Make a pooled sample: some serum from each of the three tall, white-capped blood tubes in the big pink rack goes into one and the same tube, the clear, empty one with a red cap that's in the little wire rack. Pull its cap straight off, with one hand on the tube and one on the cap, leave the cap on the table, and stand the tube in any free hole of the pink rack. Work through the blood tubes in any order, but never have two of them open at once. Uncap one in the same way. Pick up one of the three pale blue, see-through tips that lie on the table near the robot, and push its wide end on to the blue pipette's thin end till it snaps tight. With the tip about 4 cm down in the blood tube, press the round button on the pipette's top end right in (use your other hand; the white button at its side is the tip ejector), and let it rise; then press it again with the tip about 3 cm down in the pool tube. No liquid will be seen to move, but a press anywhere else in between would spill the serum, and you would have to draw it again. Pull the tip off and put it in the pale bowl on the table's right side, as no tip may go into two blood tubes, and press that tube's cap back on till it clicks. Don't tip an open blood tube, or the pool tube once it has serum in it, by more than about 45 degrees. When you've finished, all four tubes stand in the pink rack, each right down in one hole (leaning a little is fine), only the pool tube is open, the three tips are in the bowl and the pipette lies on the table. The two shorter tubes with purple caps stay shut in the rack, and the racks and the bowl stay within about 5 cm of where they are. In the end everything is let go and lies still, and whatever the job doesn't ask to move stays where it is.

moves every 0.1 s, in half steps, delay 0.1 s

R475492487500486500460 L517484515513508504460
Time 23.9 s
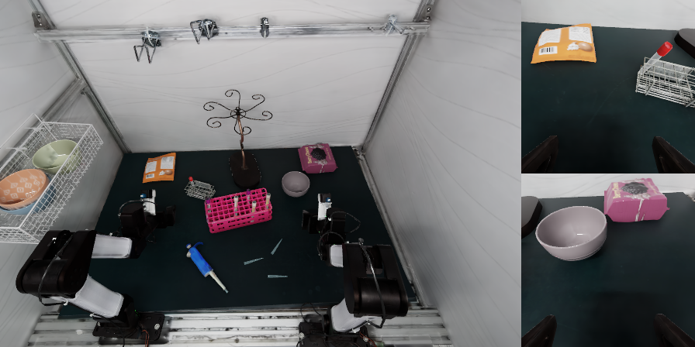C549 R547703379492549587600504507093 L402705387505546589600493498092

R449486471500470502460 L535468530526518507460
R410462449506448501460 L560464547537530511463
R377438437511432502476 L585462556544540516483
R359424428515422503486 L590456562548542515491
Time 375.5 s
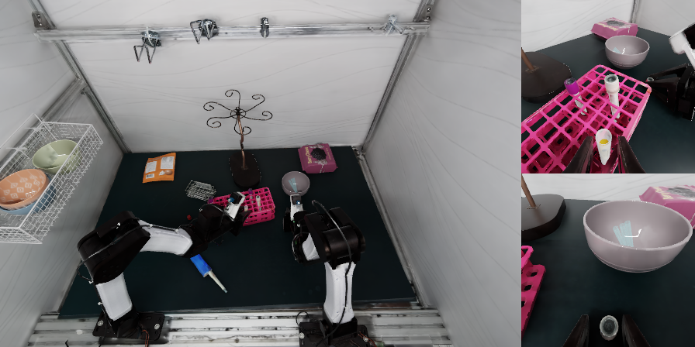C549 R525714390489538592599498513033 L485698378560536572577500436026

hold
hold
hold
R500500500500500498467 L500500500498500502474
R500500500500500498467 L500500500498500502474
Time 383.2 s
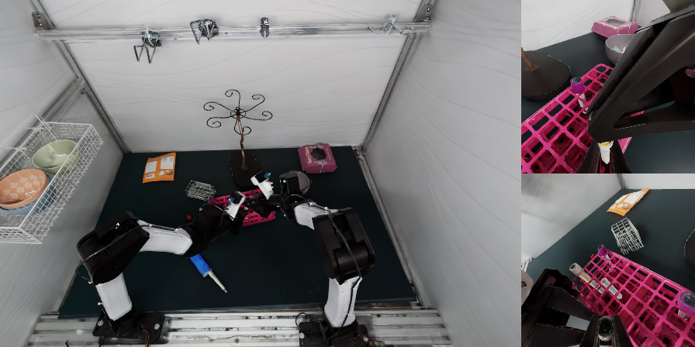C549 R483687376410537524540544580014 L485698379560537571577500436011

R478518451489488494490
R487518447493488493490
R496518442496488493490
R506518438498488492490
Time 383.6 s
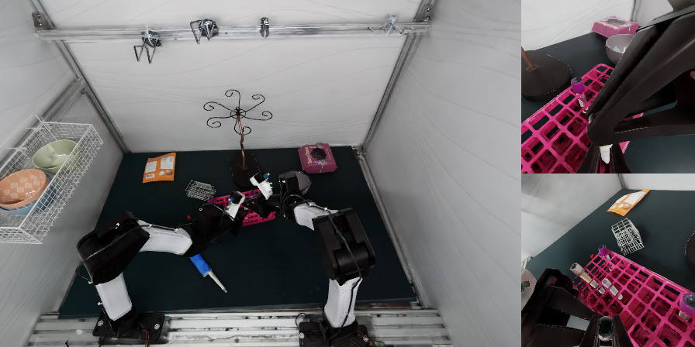C549 R482687375411538525541542581014 L485698378560537571577500436011

R512516436498488492490
R499516443499484494490 L499500504
R486516452501480494490 L493500507
R477516456501478494490 L492500510
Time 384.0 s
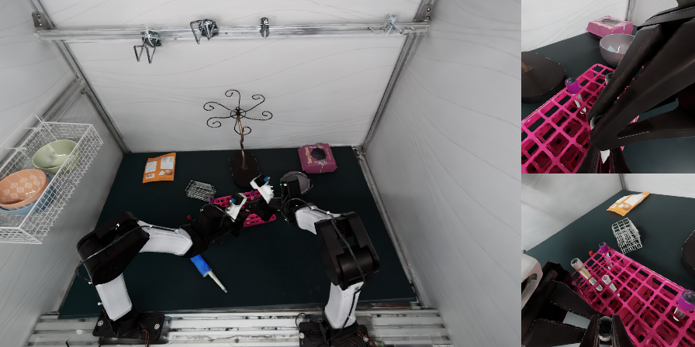C549 R483687373412539527541534585014 L486698377562537570575500434011

R469516459503476495490 L492500510
R478516460501478496490 L492500510
R488516460501480496490 L493500507
R496516458499482496490 L493500507
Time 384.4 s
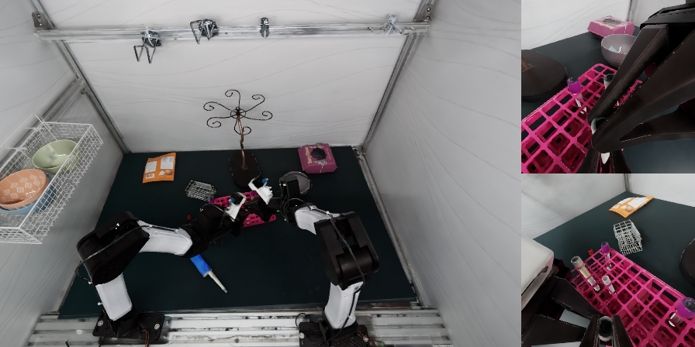C549 R483688373412539527539525589014 L486698377561537570576498435011

R502516459499484496490 L495500507
R502516467499484496490 L495500507
R499518474497486496490 L495500507
R496518480497486496490 L495500507
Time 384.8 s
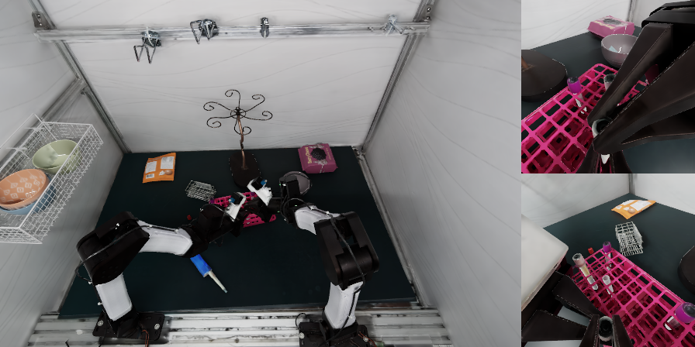C549 R483688373412539527536518592014 L486698377561537570576498435011

R495518487495486497490 L495500507
R496516491497488496490 L495500505
R500516492499490496490
R505516493501492496490
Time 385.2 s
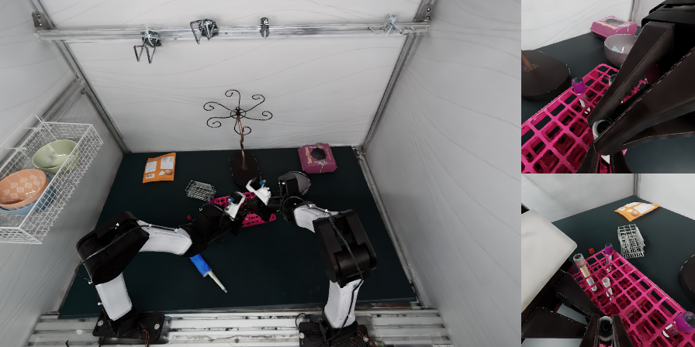C549 R482688373411538525532514594014 L485698378560537571576499435011

R505516497501492496490
R506516499499494496490 L504498499500500500514
R504516497495496495490 L504496497500502498513
R505516497493498495490 L505496497500502498511
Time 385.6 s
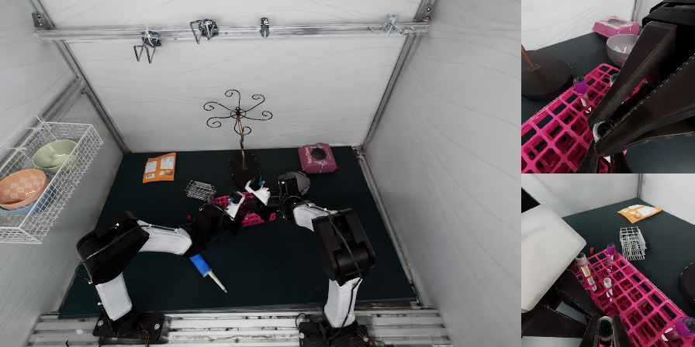C549 R482689373410538523529510595014 L484698379558537572578500437017

R505514497493498495490 L514494489500508498500
R505516497495498495490 L506486480500508498500
R505516495495498495490 L498478470500508498500
R505516495497498496490 L488470460500508498500
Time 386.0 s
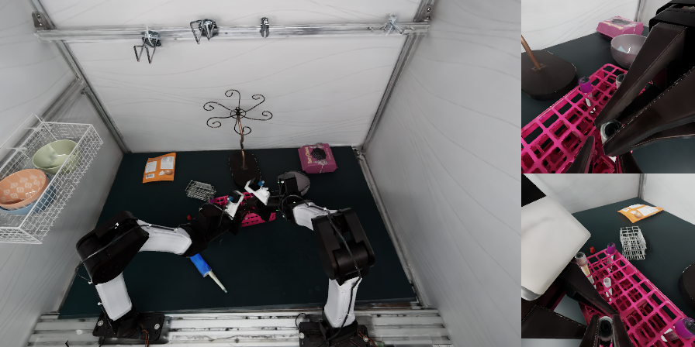C549 R482689374410538523528509595014 L483698380557537573579501438023

R505516495497498496490 L480464451500508498500
R503510495 L482470453498508498500
R503506495499498496490 L489480453496510499500
R503506495 L498498460494512501500
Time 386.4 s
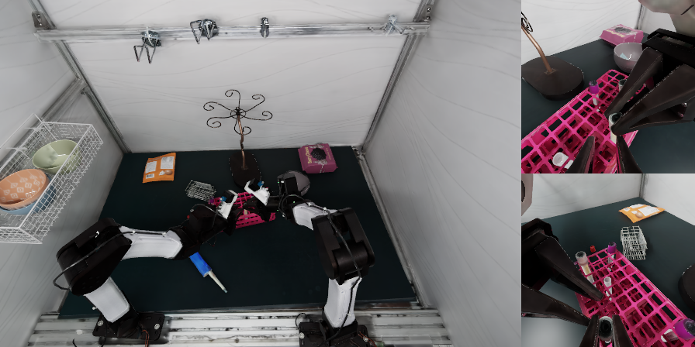C549 R482689373410539522527508596014 L479691377556534575580501440023

R503508495 L505510464492512502500
R504506497 L510516469492512502500
R504506497 L512514469492514502500
R504506497 L515512471492514500500
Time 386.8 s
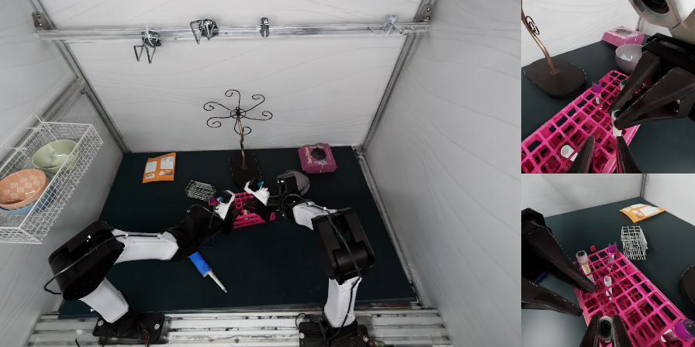C549 R482689373411539522526507596014 L477690375556534576580501440023

R504506497 L515512471492514500500
R504506497 L515508473494512499500
R504506497 L514502479496510499500
R504506497 L511498485498508498500
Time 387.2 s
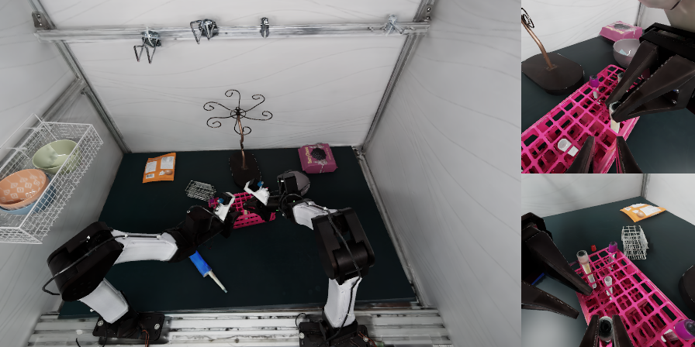C549 R482689373411539521526507596014 L477691374557537574579501439023

R502506498 L510498490
R502506498 L507500495
R502506498 L504500497
R502506498
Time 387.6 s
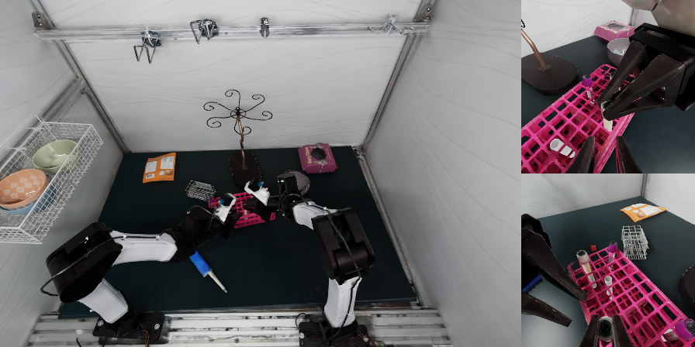C549 R482689373411539521526507596014 L478691372559537571577500436023

R502506498
R502506498
R514566477475506487490
R525626454452512475490
R545682418427514462490
R563738379403520446490
R589778333380522428490
R614820283356524413490
R614812285358524414490
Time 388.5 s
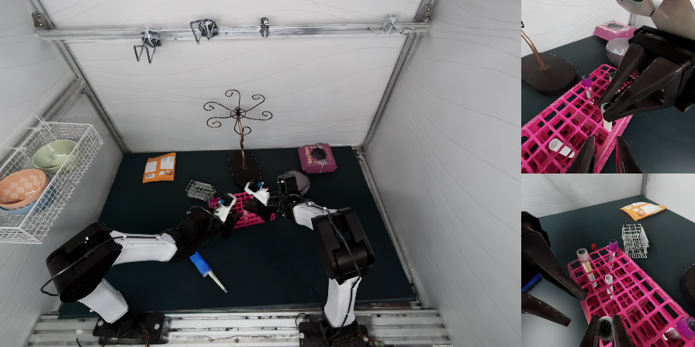C549 R482691373411540521527508596014 L478691372560537571577500436023

R500500500500500500490
R500500500
R499506504
R498508500
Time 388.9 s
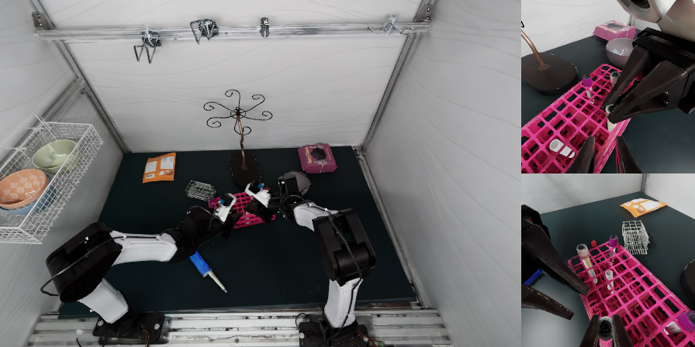C549 R483691372412541522527507596014 L478691372560537571577500436023

R496508501
R498502498496500499514 L483492487500492502500
R498496498494500499514 L466486474498484502500
R498490498494500499512 L447458447500478502500
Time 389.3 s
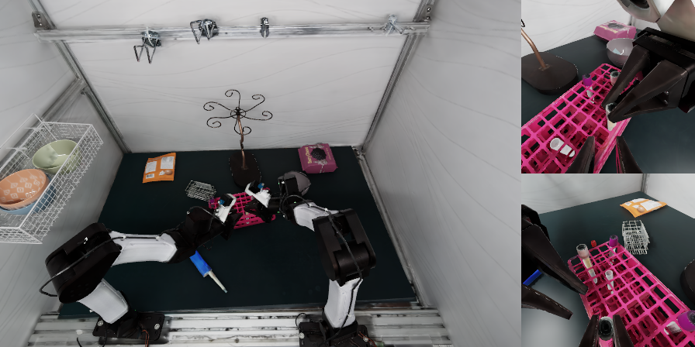C549 R483692371412543521527509596020 L478691371559537572577500437023

R495472503 L434434434504474499500
R490442510509498506500 L434430434504474499500
R489414515512496508500 L438442443504476499500
R493384514520494510500 L447474462499478504500
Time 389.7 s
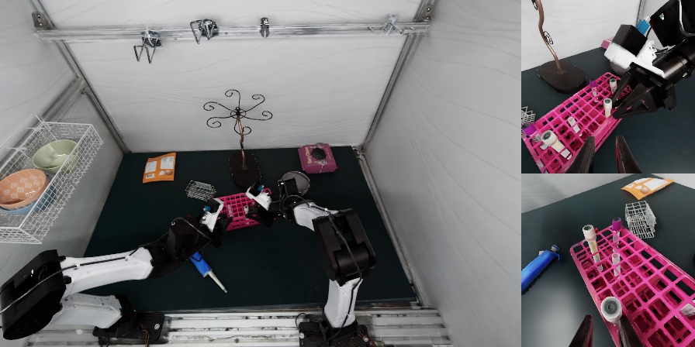C549 R485695369414548518529518594026 L471676359555530578582499443023

R499356515529494513500 L458498472496482509500
R540358498535496513500 L469514488494486511500
R579370486539498513500 L479520496494490509500
R596392479537498513500 L484520503495494507500
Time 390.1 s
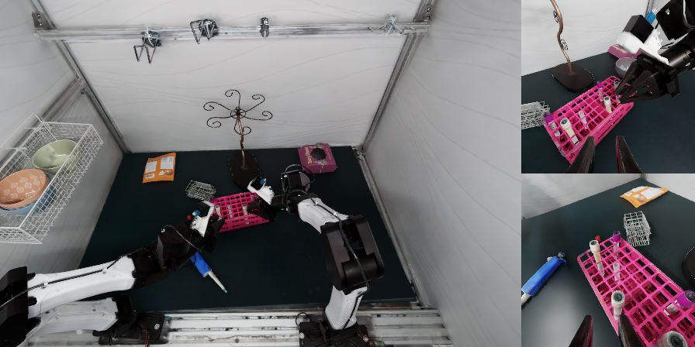C549 R489684369415548521531515594026 L466672354550529582586499448023

R590414470535496511500 L491516504497496507500
R558432472531490510500 L493512504
R536438476528488509500 L494510501
R511444485526488509500 L495508503
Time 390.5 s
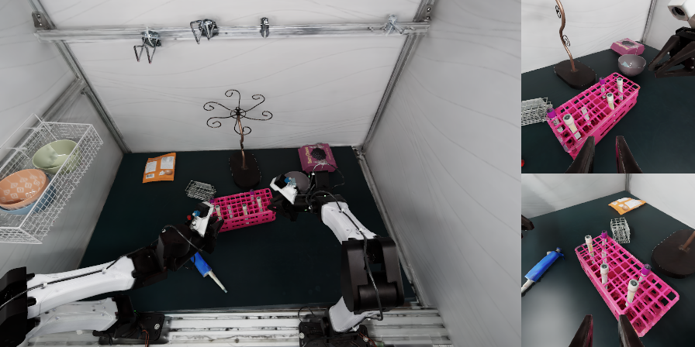C549 R505677367416545529536508593026 L465673354548531582586500449023

R498448490524488509500 L496506503
R491448496524488509500 L498506502
R490450500522490510500
R490448502522492510500
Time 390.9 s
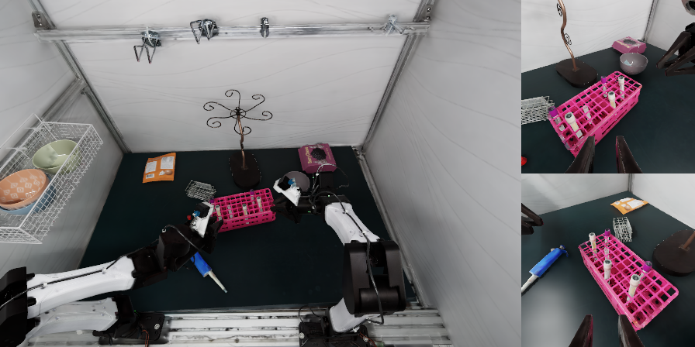C549 R507677365415545528534507594026 L465673354547532582587501450023

R491448504524492509500
R491452506522492508500
R493464507518494507500
R495480507511498504500
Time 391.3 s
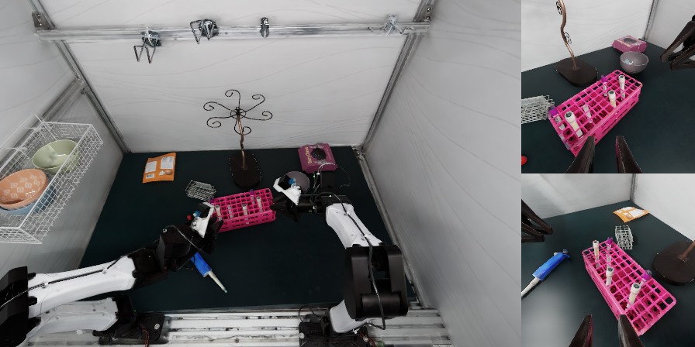C549 R506672364413541528531503595026 L465674354547533582587501450023

R500488508509500502500
R501492506
R501498504
hold
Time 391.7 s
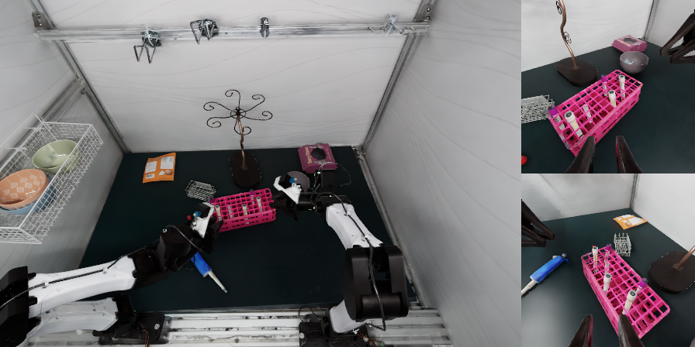C549 R505670365412538529530498595026 L465674354547533582587501450023

hold
hold
hold
hold
hold
